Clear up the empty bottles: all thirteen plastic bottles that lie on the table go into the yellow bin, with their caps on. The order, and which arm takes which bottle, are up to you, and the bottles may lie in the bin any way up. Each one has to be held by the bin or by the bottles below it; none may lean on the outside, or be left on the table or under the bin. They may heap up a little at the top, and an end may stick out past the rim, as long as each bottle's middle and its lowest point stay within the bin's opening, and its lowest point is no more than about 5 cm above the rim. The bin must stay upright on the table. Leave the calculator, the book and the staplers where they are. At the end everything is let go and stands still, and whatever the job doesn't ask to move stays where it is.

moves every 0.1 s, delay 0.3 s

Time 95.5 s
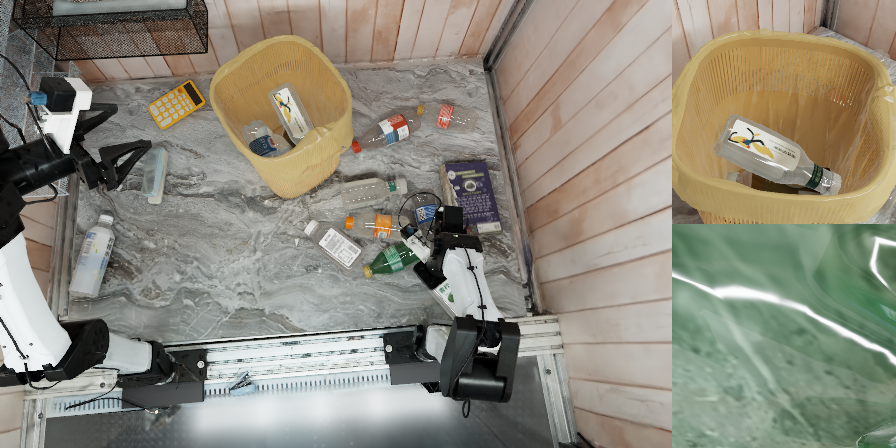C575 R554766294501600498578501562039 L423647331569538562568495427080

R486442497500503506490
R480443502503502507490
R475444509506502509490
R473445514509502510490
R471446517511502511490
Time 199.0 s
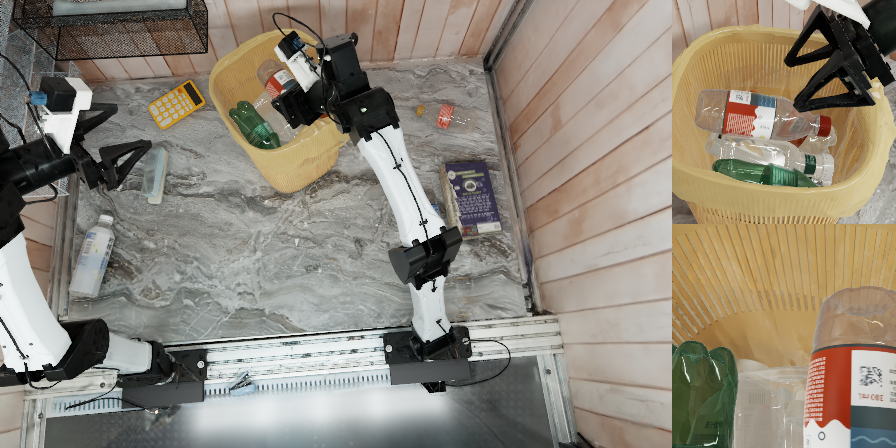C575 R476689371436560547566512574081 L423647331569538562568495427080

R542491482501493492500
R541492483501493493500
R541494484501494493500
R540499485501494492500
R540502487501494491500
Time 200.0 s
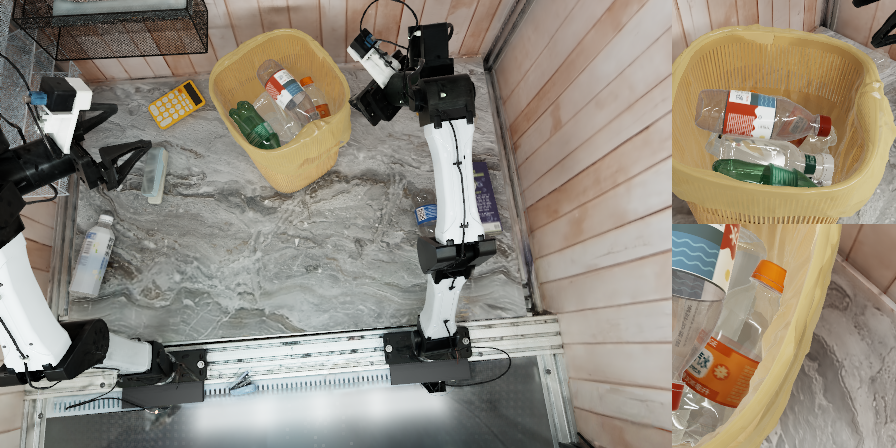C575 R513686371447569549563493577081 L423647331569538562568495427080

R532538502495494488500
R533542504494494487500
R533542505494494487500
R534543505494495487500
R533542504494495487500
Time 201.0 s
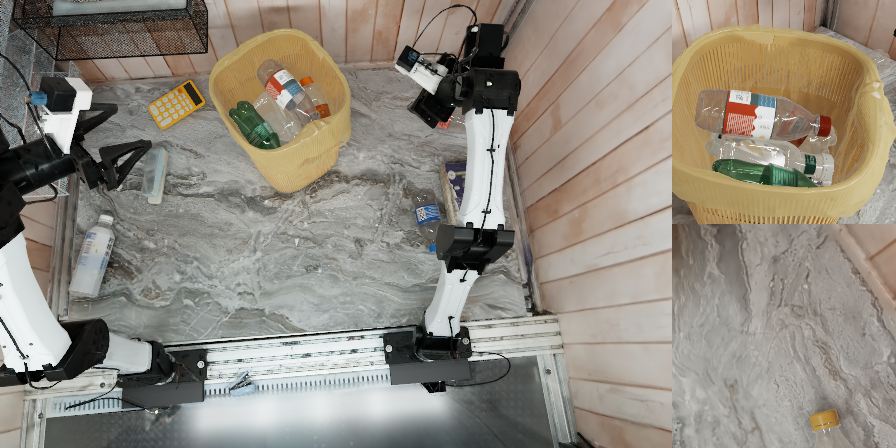C575 R541701377464580549551473582081 L423647331569538562568495427080

R533539505495494488500
R533542505494494488500
R533544505493494488500
R533543505494494488500
R533540505495493488500
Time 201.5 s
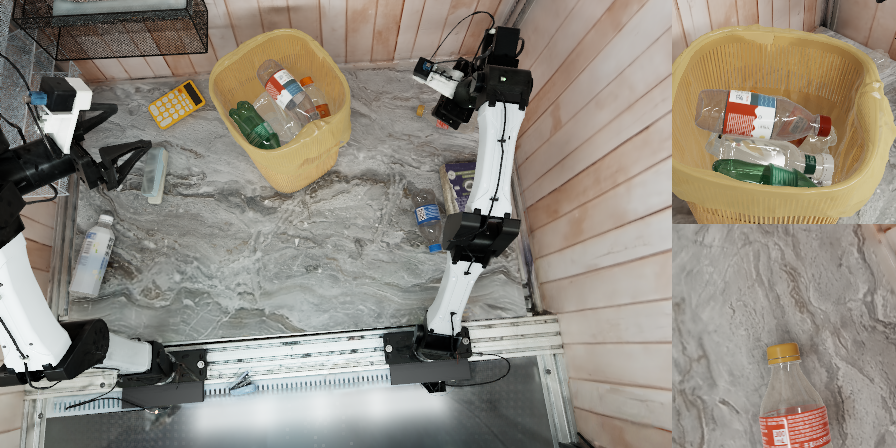C575 R555712381474585546542466584081 L423647331569538562568495427080

R532535504495494488500
R522529501495495491500
R518528500495496493500
R515525499495496495500
R515526499494497496500
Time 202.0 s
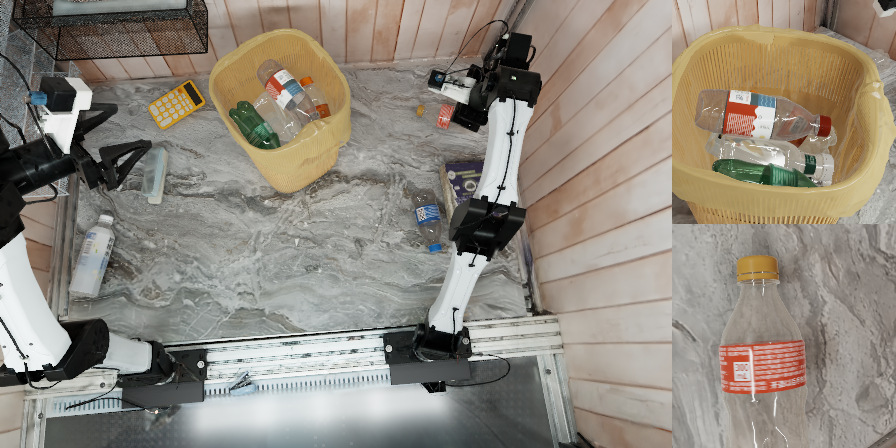C575 R569724385485589543532463587081 L423647331569538562568495427080

R513528497493498497500
R510526496493499497500
R506521494493499498500
R505520494494499499500
R506522494493499499500
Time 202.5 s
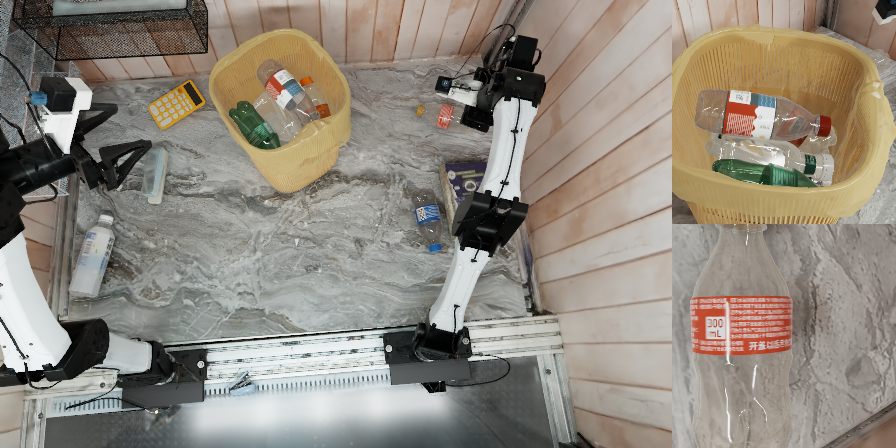C575 R576730387490590543527461588081 L423647331569538562568495427080

R505521494493499500500
R504522493493499500500
R503521493493500500500
R503519492493500500500
R501519492493500501500
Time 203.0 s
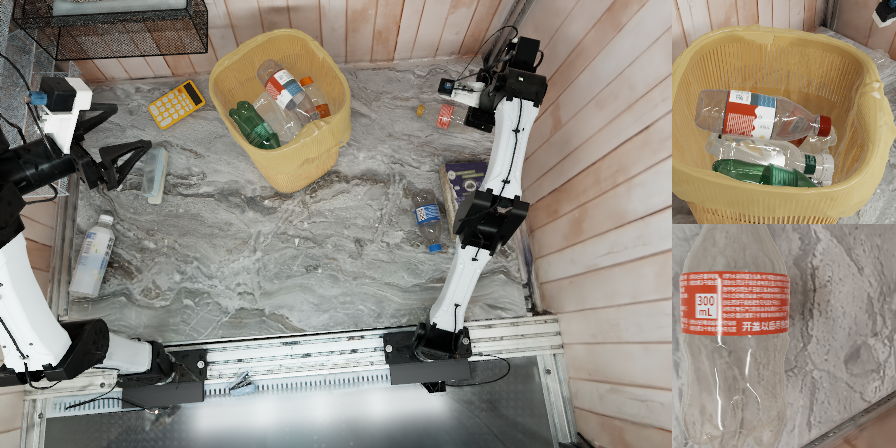C575 R578732388492590542525461589081 L423647331569538562568495427080

R500519492493500501500
R499518492493500501500
R499517492493500501500
R498517492493500501500
R498517492493500502500
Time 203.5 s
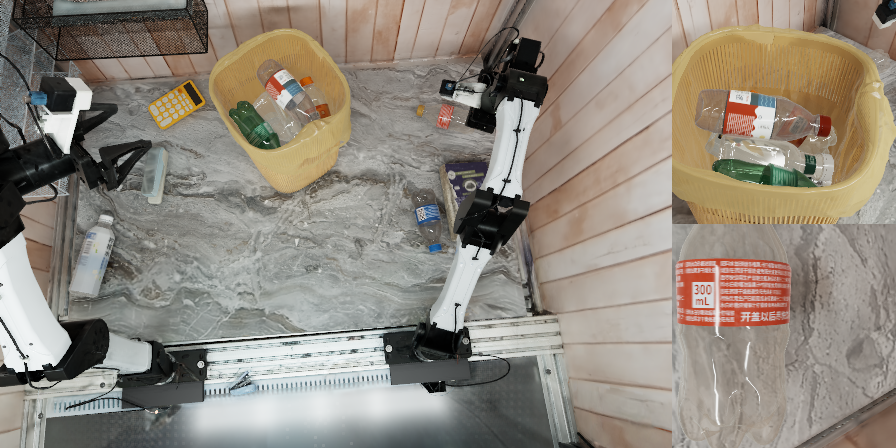C575 R579733388493590542525461589081 L423647331569538562568495427080

R498514492494500501500
R498508493496500501500
R499503495
R498501496
R499499497
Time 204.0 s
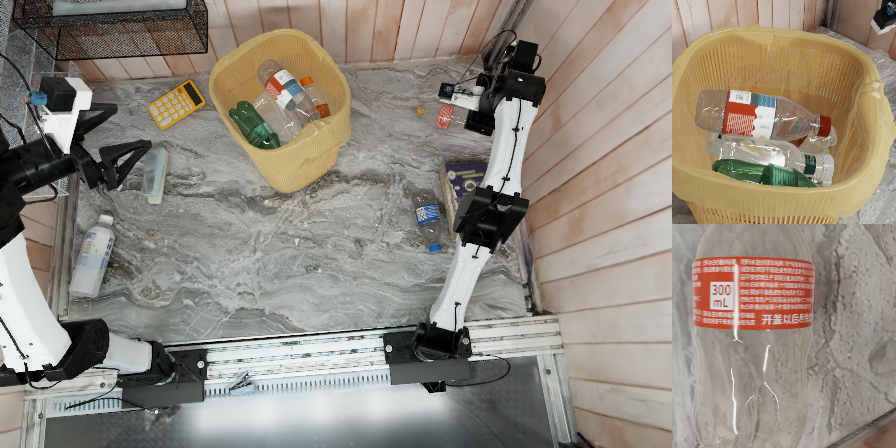C575 R579736387492592538525464590081 L423647331569538562568495427080

R499497498
R500495499
R500492501
R501489502
R501489502
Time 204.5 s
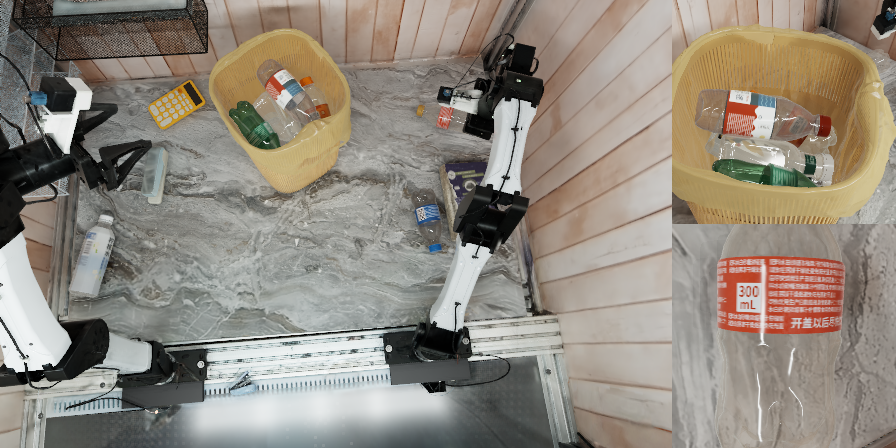C575 R579739385491593535525468591081 L423647331569538562568495427080

R500490502
R500490502
R500493502
R500497502
hold
R500502501
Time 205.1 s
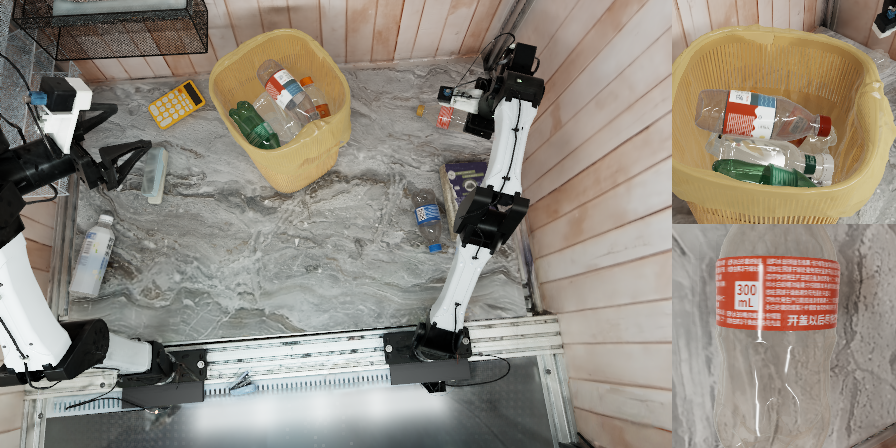C575 R579737385492593536525467591081 L423647331569538562568495427080

R500502501
R500502501
R500502501
R501512506500503497500
R503521512500506493500
R503532516500508490500
R501537518500509489500
R497541517500506492500
R497541514499504495500
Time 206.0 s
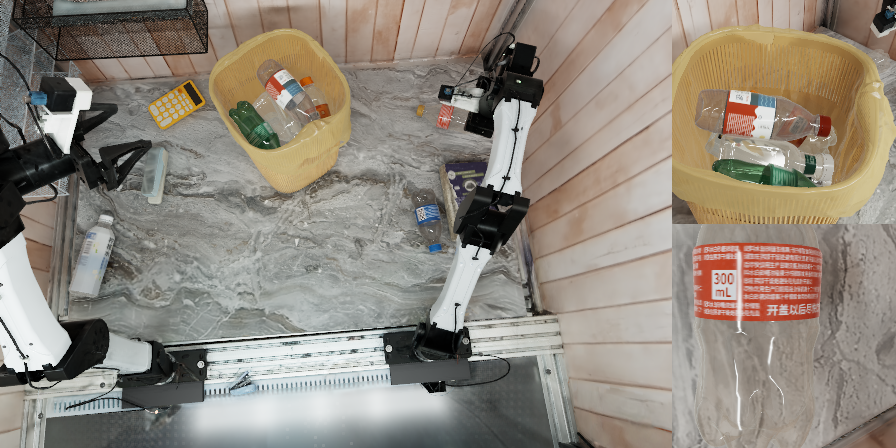C575 R581739387496592538526464590081 L423647331569538562568495427080

R500536509498503498500
R502538506496503500500
R501541503495503501500
R501542501494502501500
R501536500495502501500
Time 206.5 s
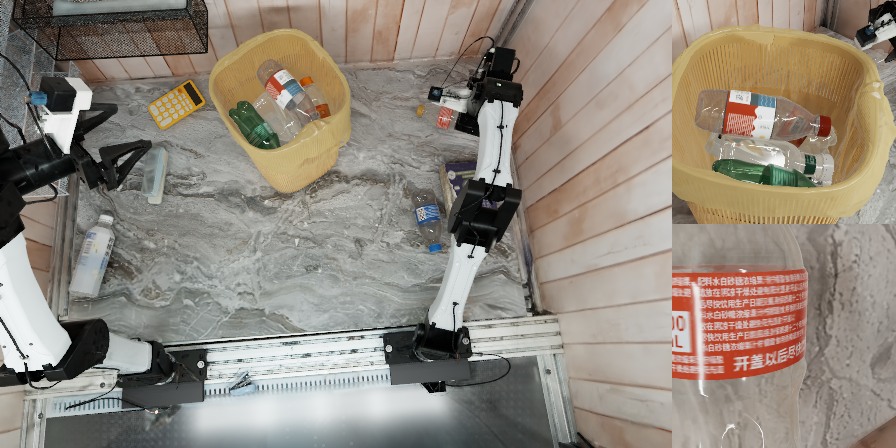C575 R580747392505591540526460588081 L423647331569538562568495427080

R500532499495502501500
R500531499495502501500
R500533498495502501500
R500533497494502501500
R501532497495502501500
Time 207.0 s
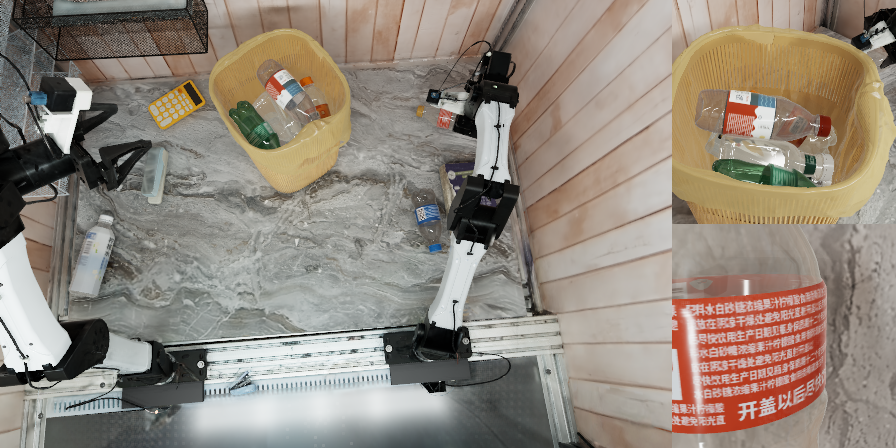C575 R580753394505592539526461588081 L423647331569538562568495427080

R500533497494502501500
R500531496494502501500
R499529496494502501460
R500525496495502501460
R500521497496502501473
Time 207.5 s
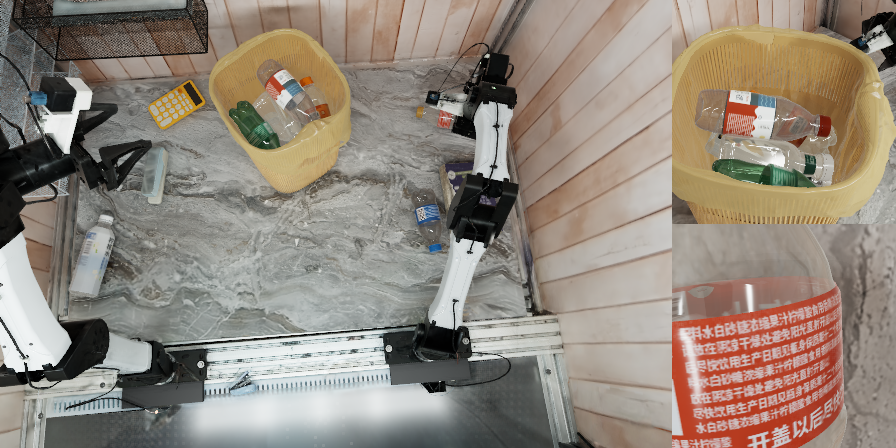C575 R580756394505592538526462589081 L423647331569538562568495427080

R500521496496502501478
R499521496496502501478
R499520496496502501478
R499520495496501500490
R500518494495501500490
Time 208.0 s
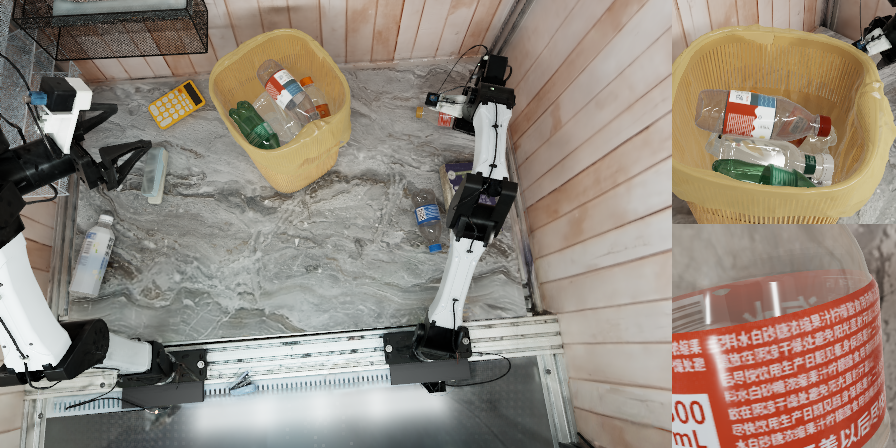C575 R580757394505592538527462589059 L423647331569538562568495427080

R500518493495500500490
R499515492495500501490
R497512492495499501490
R497511492495499501490
R497511492495499501490
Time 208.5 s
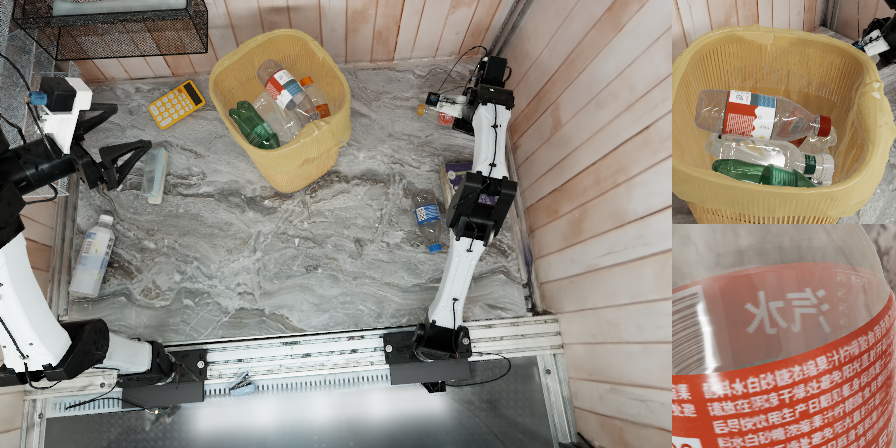C575 R581759395506592538529462588059 L423647331569538562568495427080

R497510494496499501490
R497510494496499501490
R494494485495499501490
R491478476493499501490
R485461473495498502490
R480443471496498502490
R475426479503496501490
R480428492508497500490
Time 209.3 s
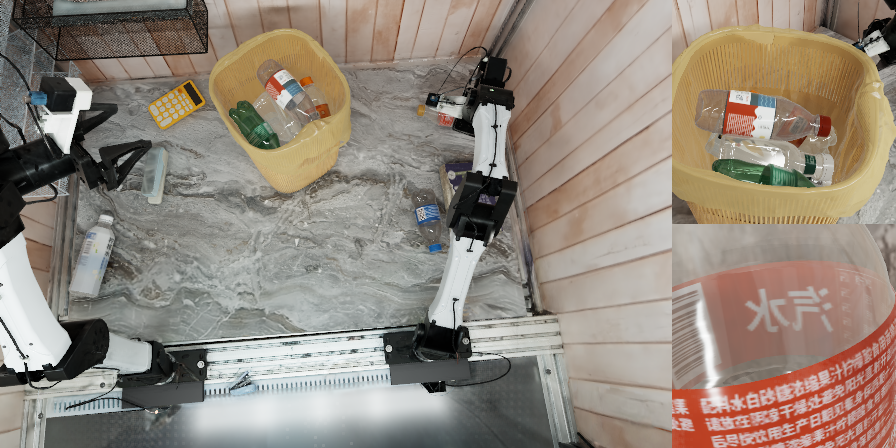C575 R581760394506593536529464589059 L423647331569538562568495427080

R480417501515496499490
R487430504514497499490
R483426504515496500490
R477420505518495500490
R479425506517496500490
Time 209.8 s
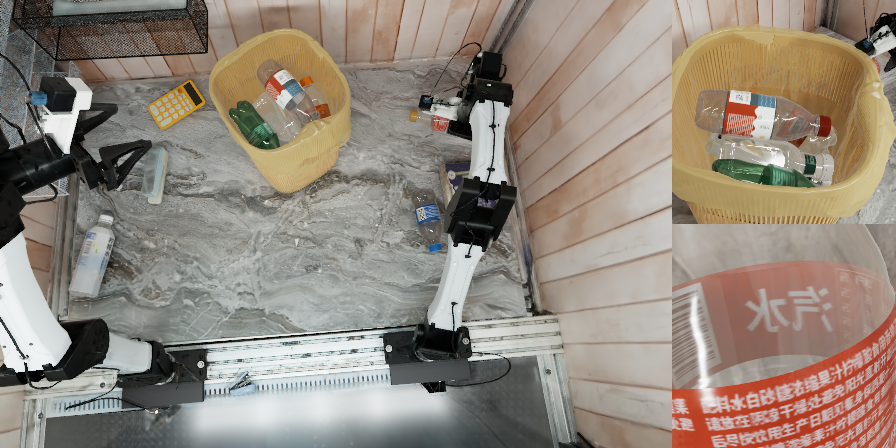C575 R573748387503595532526469591059 L423647331569538562568495427080

R484430507517497500490
R482426506518496501490
R477419506520495501490
R478423506520495501490
R481428506519496501490
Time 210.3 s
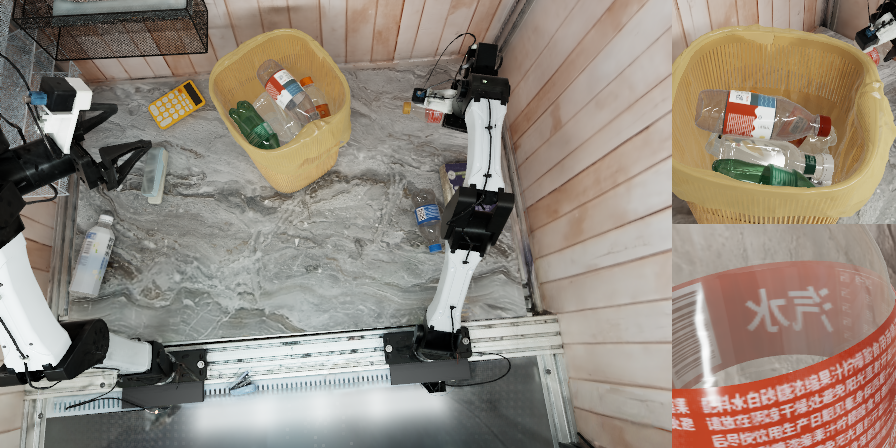C575 R568739387503593537522463590058 L423647331569538562568495427080

R479421506521496501490
R475416507523495501490
R477422507521495502490
R482428506520496502490
R481420506523496502490
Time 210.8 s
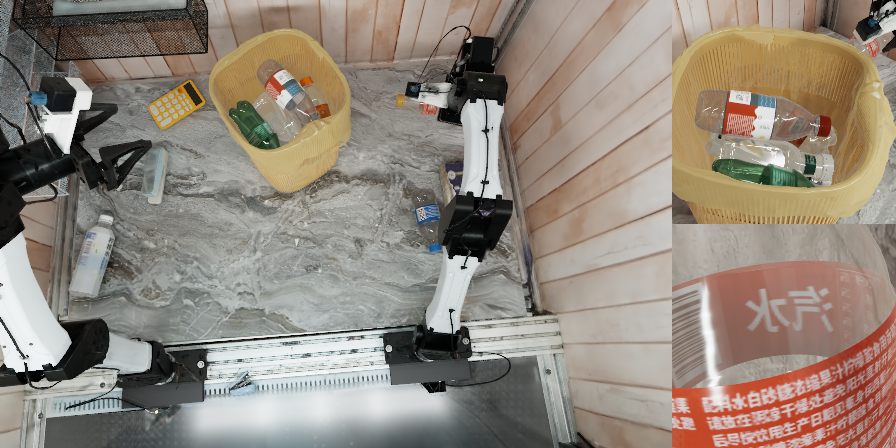C575 R563729387501590544518457588058 L423647331569538562568495427080

R485428504520497502490
R477415505524495501490
R480423504522496501490
R484429503520497502490
R481419503523496502490
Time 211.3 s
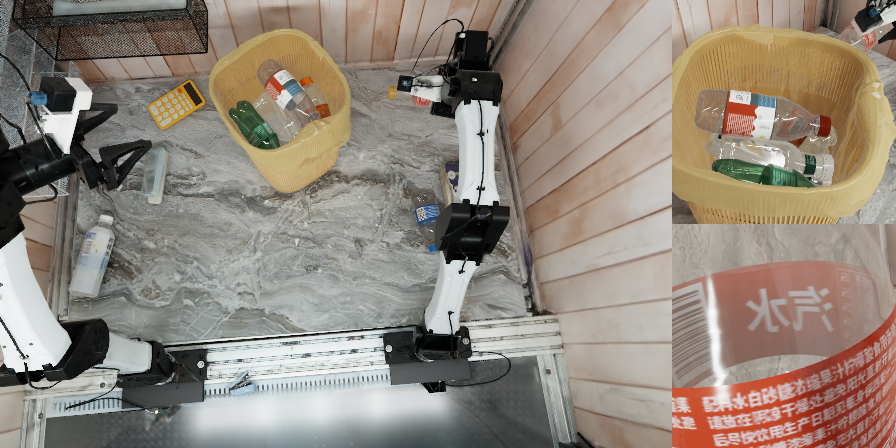C575 R556720389499586551515449585058 L423647331569538562568495427080

R486424503522497502490
R487428502521497502490
R479416501524496502490
R483422501523496502490
R485427500521497502490
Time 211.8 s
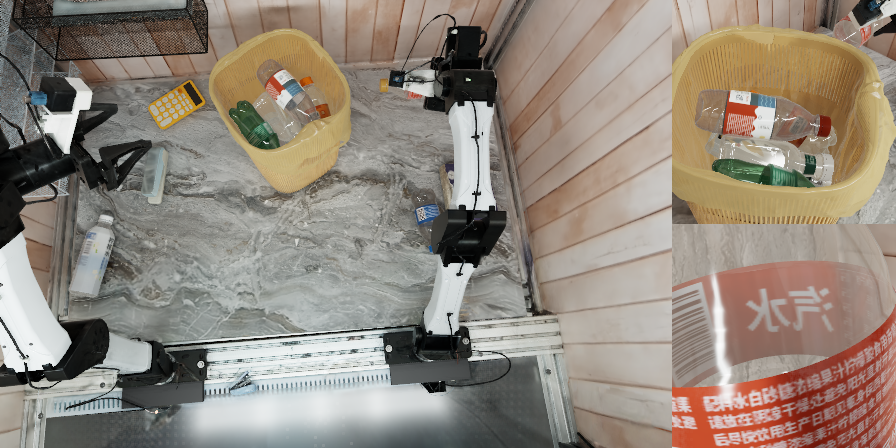C575 R552714390498583556512444582058 L423647331569538562568495427080

R480417499524496501490
R484423499522496501490
R487427499521497502490
R481416498525496501490
R486420497523497501490
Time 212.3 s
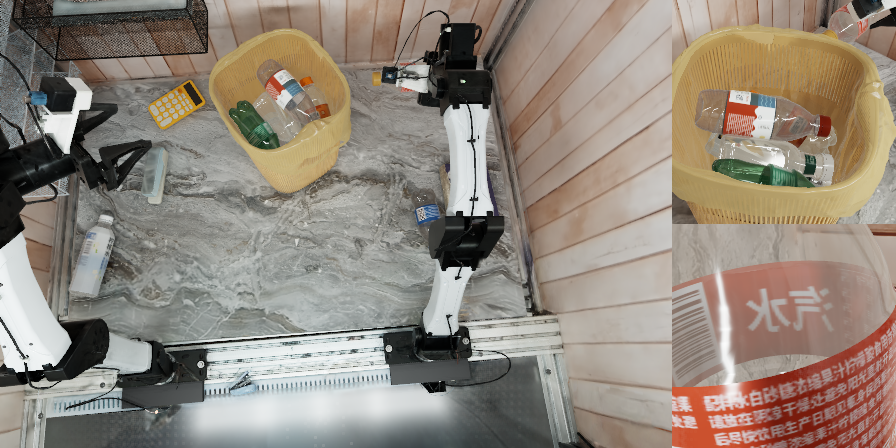C575 R546707391495578562509438578058 L423647331569538562568495427080

R488424497522497501490
R480415495525495500490
R485421495523496500490
R488425494522496501490
R481415494525495500490
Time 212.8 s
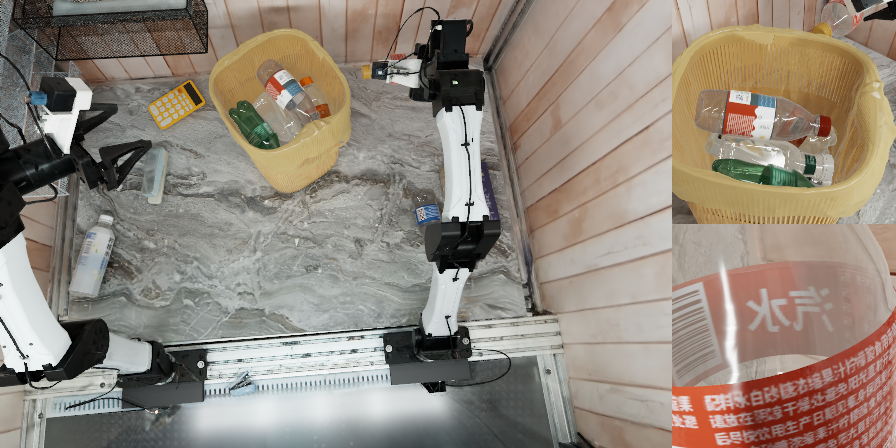C575 R541701392493574567506433574058 L423647331569538562568495427080

R486420494524496500490
R489424493522496500490
R480416491525494499490
R485420491524495499490
R488423491523496500490
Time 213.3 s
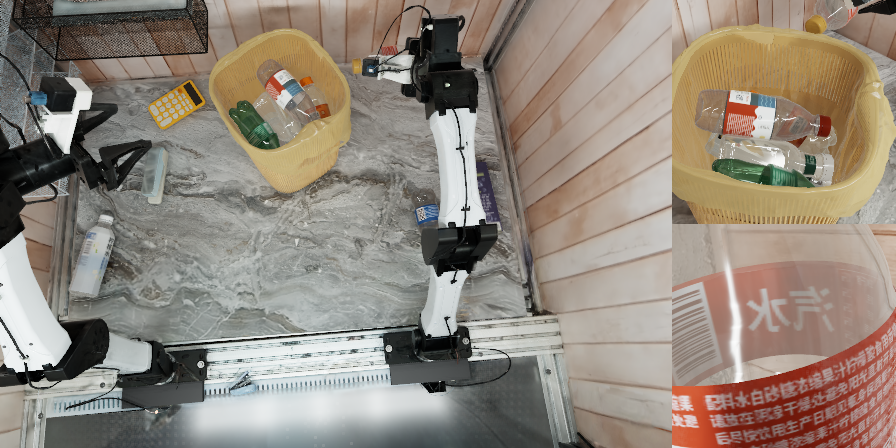C575 R535695392491569572503428569058 L423647331569538562568495427080

R494428490521497501490
R486419490524495500490
R487423490523495500490
R489426490522496500490
R481420487524494500490
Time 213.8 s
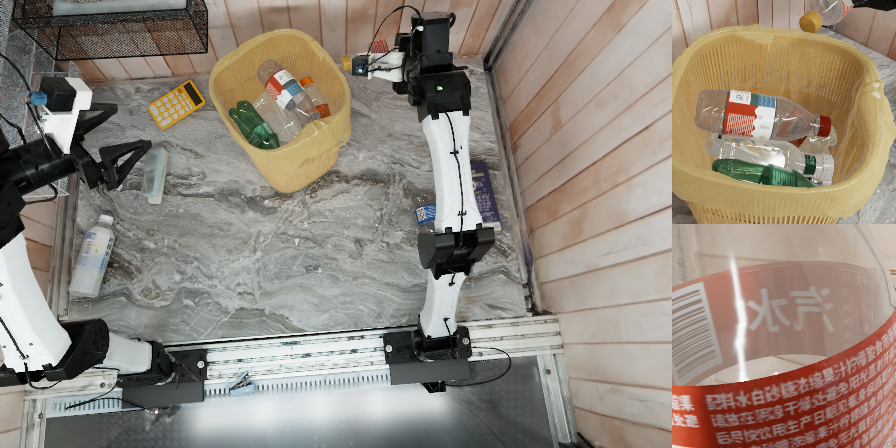C575 R531690392488564576499424565058 L423647331569538562568495427080

R486423487523495500490
R489424487522496501490
R496426487521498502490
R502429488520499502490
R488420486524496501490
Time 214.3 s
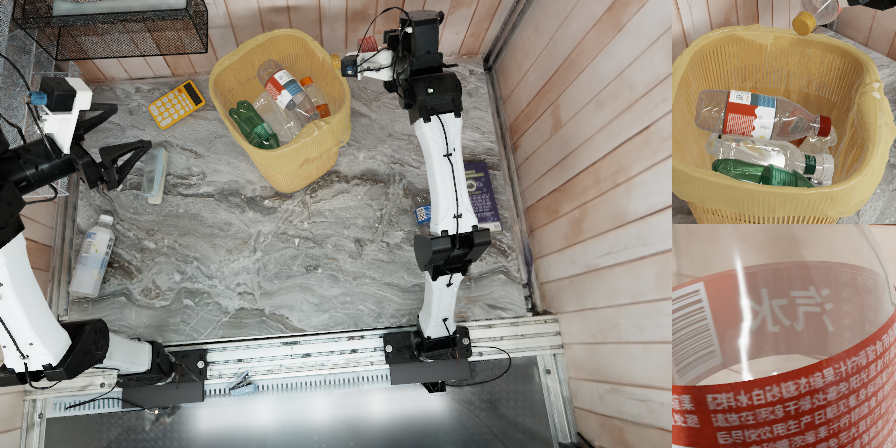C575 R524687392485561578494421560058 L423647331569538562568495427080

R488421486523496501490
R489426486521496501490
R484431486521495501490
R478436486520493500490
R467436485522491499490
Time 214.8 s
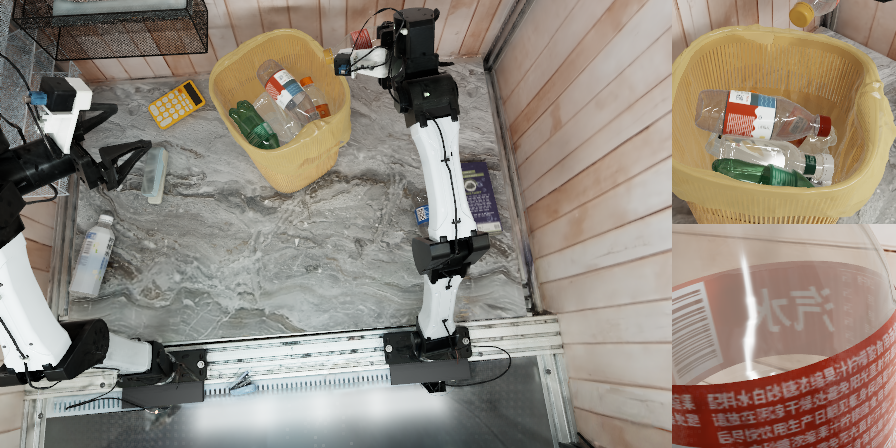C575 R521679391483554582492416553058 L423647331569538562568495427080

R462433483523490498490
R462433484524490498490
R464434484524491498490
R465439485523491498490
R464446486522491498490
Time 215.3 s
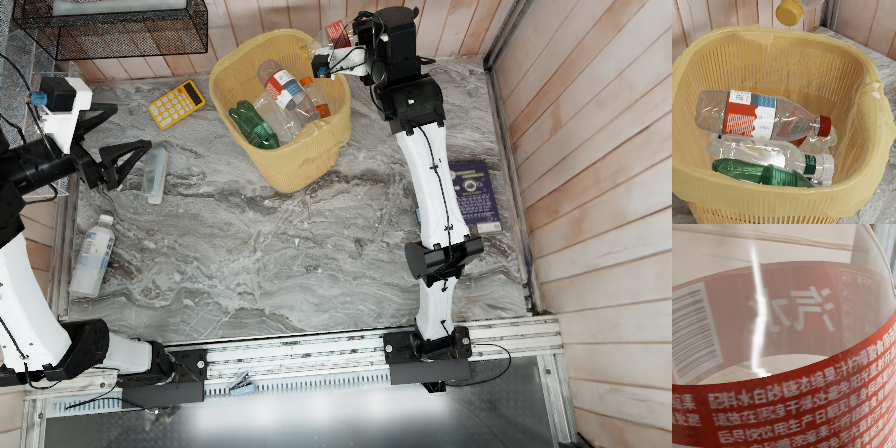C575 R508671390475545586484411542058 L423647331569538562568495427080

R464457489519490497490
R465468492517490497490
R468484497513491496490
R468498502510492495490
R470505505509492494490
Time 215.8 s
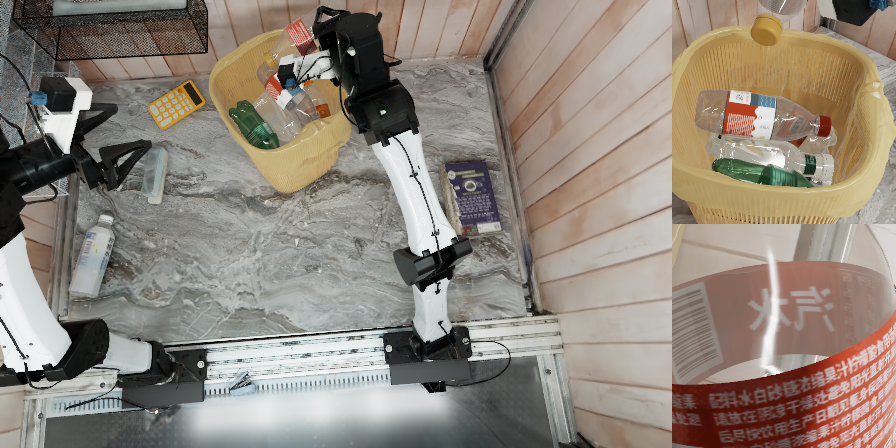C575 R491664387465534587474407526058 L423647331569538562568495427080

R471510508508492494490
R473514509507492494490
R474513509508492495490
R475513508508492496490
R475511506508492497490
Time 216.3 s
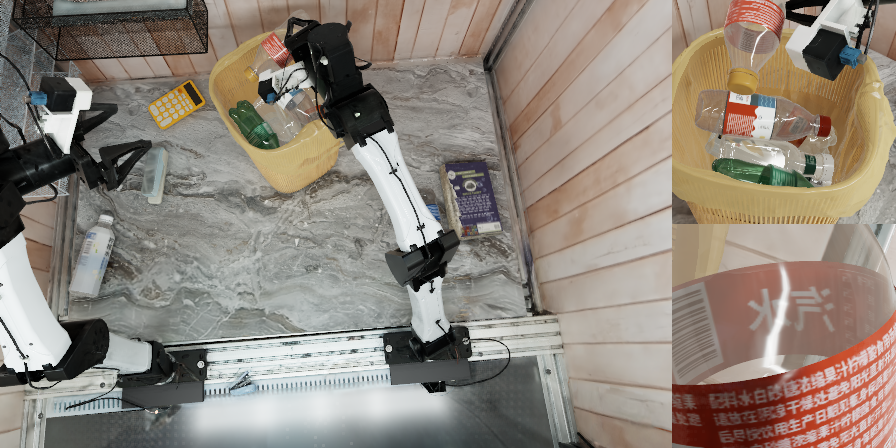C575 R480673388460535584462410520058 L423647331569538562568495427080

R480500504508493499490
R482496503507493500490
R485493503507494500490
R486494502507495500490
R487492501506495501490
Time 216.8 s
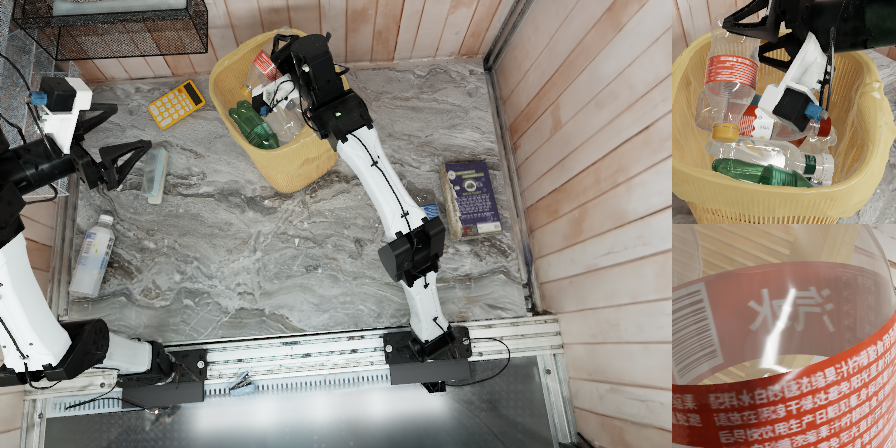C575 R473687391457540581453414518058 L423647331569538562568495427080

R488492500506495501490
R489491500506496502490
R490491500505496502490
R490492500505496502490
R490489499505496502490
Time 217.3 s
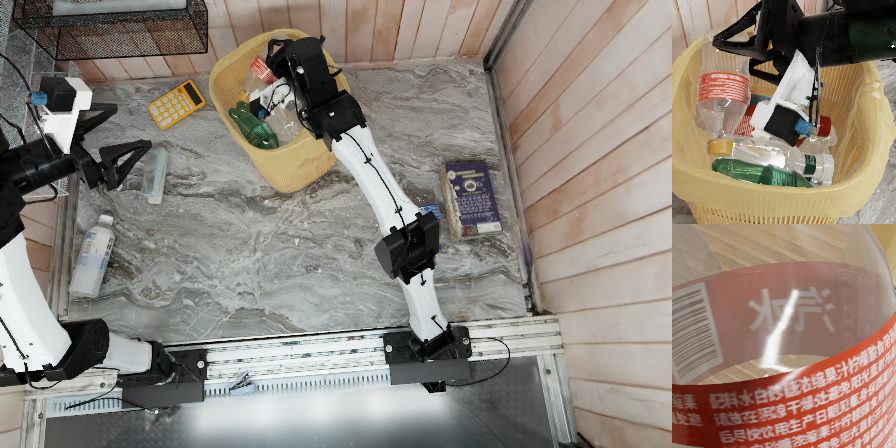C575 R470692392456541580450415516058 L423647331569538562568495427080

R490490499505496502490
R490492499504496502490
R490492499504497502490
R491491498504497502490
R491490498504497502490
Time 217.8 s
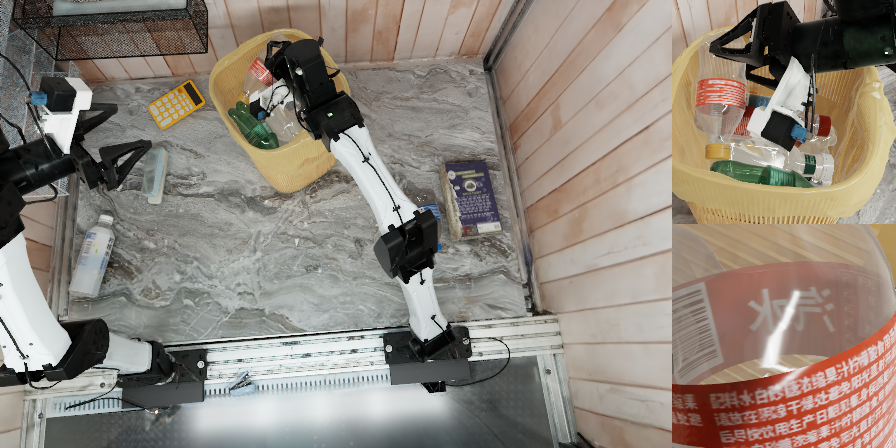C575 R469693393456541580449415515058 L423647331569538562568495427080

R492489497504497502490
R492488497504497502490
R492488497503497502490
R493488497503497502490
R493489497503497502490
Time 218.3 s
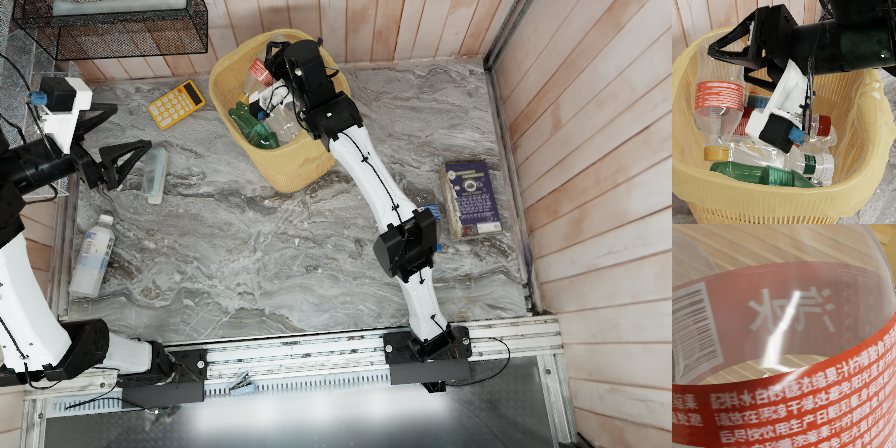C575 R469694394456541580449415515058 L423647331569538562568495427080

R494490497502498502490
R495491497502498502490
R497493498
R498494498
R500496498
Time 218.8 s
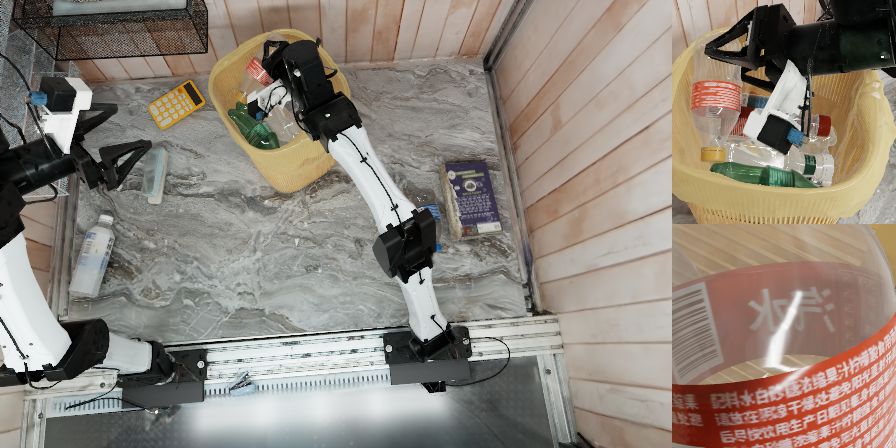C575 R467693393454539580449415512058 L423647331569538562568495427080

R501496498
R502497499
R503498499
R503497499
R503497499
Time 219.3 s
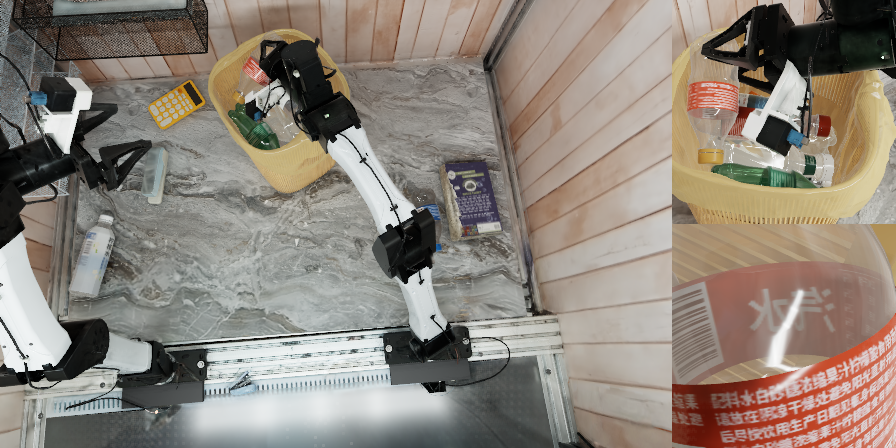C575 R466692393452537580450414510058 L423647331569538562568495427080

R503498499
R503498499
R503498499
R503498500
R503498499
R503498499
R502498499
R502499500
hold
R501501501
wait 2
